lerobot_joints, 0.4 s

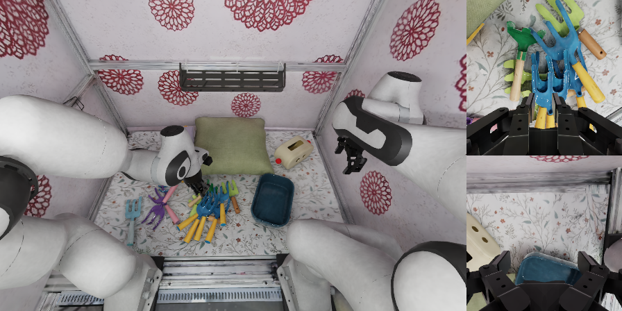R joints -10 -42 -14 -156 -10 115 31, 297 -441 302, 0 1 -100, -100 4 0, 85. L joints -29 -15 -8 -165 -22 149 -31, 274 86 136, -8 -13 -99, -52 -84 16, 23. Camera -129 -35 868, 63 -2 -78, -2 -100 1
{"right_j1.pos": -10.3, "right_j2.pos": -41.5, "right_j3.pos": -13.5, "right_j4.pos": -156.1, "right_j5.pos": -9.5, "right_j6.pos": 115.0, "right_j7.pos": 30.7, "right_grip.pos": 100, "left_j1.pos": -29.3, "left_j2.pos": -14.7, "left_j3.pos": -7.6, "left_j4.pos": -164.6, "left_j5.pos": -21.6, "left_j6.pos": 149.2, "left_j7.pos": -31.0, "left_grip.pos": 27}

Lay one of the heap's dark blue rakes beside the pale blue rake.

{"right_j1.pos": -10.3, "right_j2.pos": -41.5, "right_j3.pos": -13.5, "right_j4.pos": -156.1, "right_j5.pos": -9.5, "right_j6.pos": 115.0, "right_j7.pos": 30.7, "right_grip.pos": 100, "left_j1.pos": -31.2, "left_j2.pos": -9.1, "left_j3.pos": -8.5, "left_j4.pos": -163.5, "left_j5.pos": -24.7, "left_j6.pos": 153.9, "left_j7.pos": -31.3, "left_grip.pos": 27}
